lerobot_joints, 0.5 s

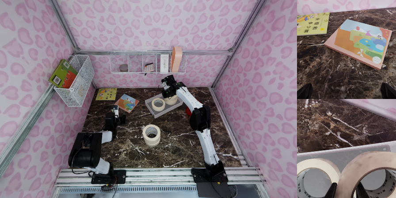R joints 22 142 137 -54 0 0, 564 -81 100, 48 19 -86, 37 -93 0, 25. L joints -2 89 27 35 -1 3, 398 292 74, 89 -1 -46, -4 -100 -6, 92. Camera -106 63 879, 63 0 -78, -1 -100 -1
{"right_j1.pos": 21.7, "right_j2.pos": 142.4, "right_j3.pos": 137.3, "right_j4.pos": -53.6, "right_j5.pos": -0.2, "right_j6.pos": 0.0, "right_grip.pos": 27, "left_j1.pos": -1.5, "left_j2.pos": 88.8, "left_j3.pos": 26.7, "left_j4.pos": 35.4, "left_j5.pos": -1.3, "left_j6.pos": 3.3, "left_grip.pos": 100}

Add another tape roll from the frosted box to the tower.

{"right_j1.pos": 21.8, "right_j2.pos": 142.1, "right_j3.pos": 138.2, "right_j4.pos": -53.2, "right_j5.pos": -0.1, "right_j6.pos": -0.1, "right_grip.pos": 23, "left_j1.pos": -1.5, "left_j2.pos": 88.8, "left_j3.pos": 26.7, "left_j4.pos": 35.4, "left_j5.pos": -1.3, "left_j6.pos": 3.3, "left_grip.pos": 100}
